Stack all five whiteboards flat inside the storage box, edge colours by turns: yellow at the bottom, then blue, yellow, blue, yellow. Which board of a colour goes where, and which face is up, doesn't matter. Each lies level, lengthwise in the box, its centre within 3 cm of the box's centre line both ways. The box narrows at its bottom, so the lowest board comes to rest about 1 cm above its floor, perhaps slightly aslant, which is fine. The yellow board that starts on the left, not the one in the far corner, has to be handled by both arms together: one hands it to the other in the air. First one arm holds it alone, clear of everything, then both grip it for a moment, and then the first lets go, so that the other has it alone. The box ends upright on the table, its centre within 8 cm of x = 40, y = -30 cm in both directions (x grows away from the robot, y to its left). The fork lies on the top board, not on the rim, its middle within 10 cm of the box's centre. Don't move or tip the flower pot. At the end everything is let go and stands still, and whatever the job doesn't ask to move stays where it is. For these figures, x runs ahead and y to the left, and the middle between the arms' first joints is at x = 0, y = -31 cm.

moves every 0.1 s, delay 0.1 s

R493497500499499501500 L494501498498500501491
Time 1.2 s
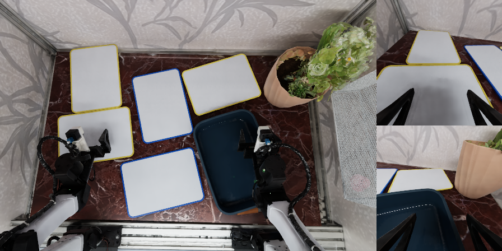C578 R560688283501539592600492502092 L407695286500543590600491504092

R486494500498499502500 L487502496496499501491
R470486500496498505493 L472504492492498503474
R456477502495497508493 L462502489490499504478
R443472503493497510490 L450502487487499504460
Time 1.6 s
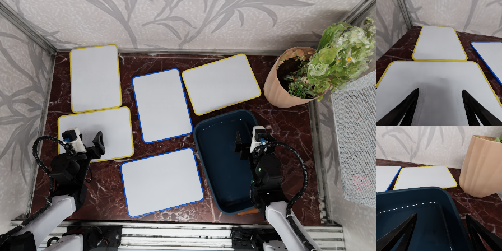C578 R553688283497542591600494506088 L400698284496548588599492509068

R438478501489498511493 L445505484484501504470
R435488497485499511489 L443509481482502501461
R435496495483500510493 L446513478482504498476
R435506495481501508489 L455513479484506496482
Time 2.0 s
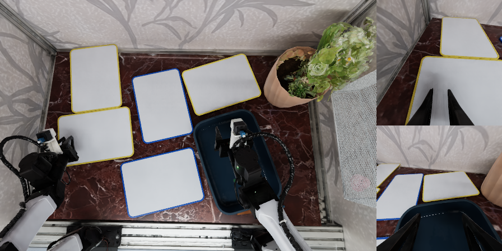C578 R530677285484547587599505515075 L378698279487559580598497518017

R435511495481501507493 L463516480485506494494
R435512495481501506489 L478515485488507494494
R435511496482502506493 L487511489492507494500
R434513497483502505489 L498506494495507496500
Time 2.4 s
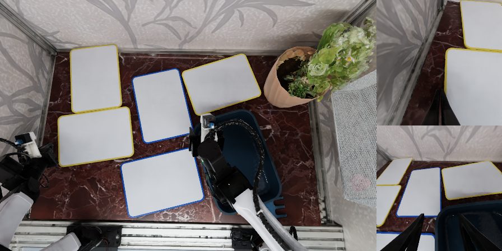C578 R505678284476559577597515519061 L363701274488569571598496520000

R434516496484502504493 L503503497498506497500
R435521495484502502490 L505500500499505498500
R435523495484502501493 L503499502500504498500
R435526496485502500493 L502498502500503498500
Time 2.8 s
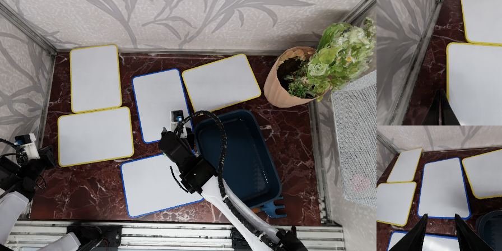C578 R481682284471569567596523518049 L362703272492572569598495517000

R436529495485502499500 L501497503
R438534494486501498500 L501498502
R441538492486501497500
R449538492487501497500
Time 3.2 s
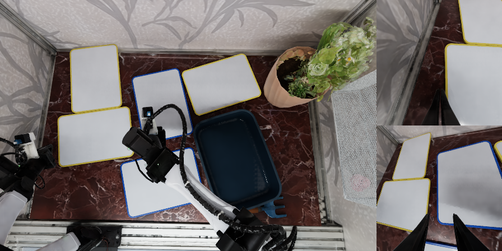C578 R457689285469575558595526517044 L363702273494572569599494515000

R457538491488501496500
R472532491490501496500
R483526492492501496500
R495518492494501496500
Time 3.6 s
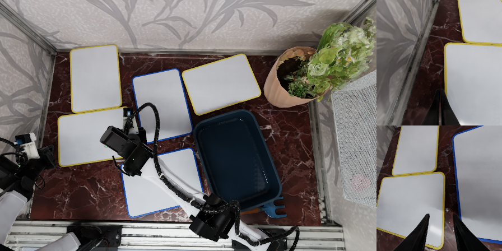C578 R441699284470581551595527515044 L363702273495572569599493514000

R500511494496501497500
R501508494497501497500
R500507495498501498500
R499506496
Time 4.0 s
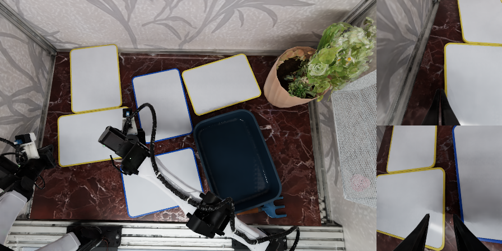C578 R441699284471582549596526513044 L363702273495572569599493514000

R499508496
R499507497
R500506498
R501502500
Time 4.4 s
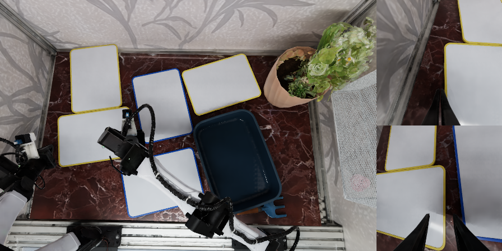C578 R441701283472583548596525513044 L363702273495572569599493514000

hold
R501498501
R500498501
R500499501
R500499501
R500498501
R500498501
R500498501
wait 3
R500506501500500499500 L500505500
R499513501500500497500 L501512501
R499524500500500495500 L503521500
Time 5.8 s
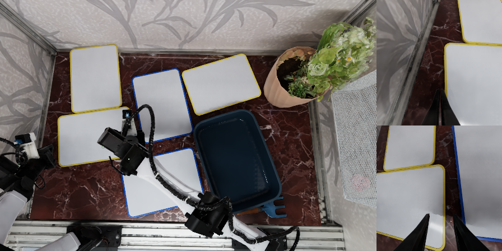C578 R441701283473583549596525512044 L363703273495572569599493514000

R500534498499499494500 L506527498498499499500
R503537495498499493500 L508529495497499499500
R504531495498499495500 L507526495497499499500
R504527496498499496500 L507524494497499499500
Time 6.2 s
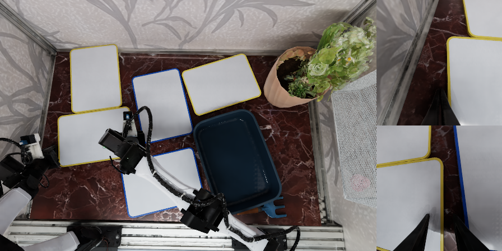C578 R441709283476584548597521512044 L362708273495572569599493515000

R505530496498499497500 L511530490494499497500
R506533494497499496500 L515533487492499495500
R507536493496499495500 L517534484490499494500
R504534490494498496500 L522533481489500492500
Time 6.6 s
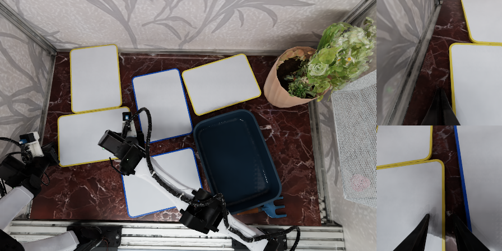C578 R440709284476583551597521512044 L360708277492567573599496514000

R500533488493497497500 L526533478488500491500
R497532487493496498494 L528533478487501490500
R494531486493496498494 L530533477486501490500
R492529485493495499500 L531533477486501489500
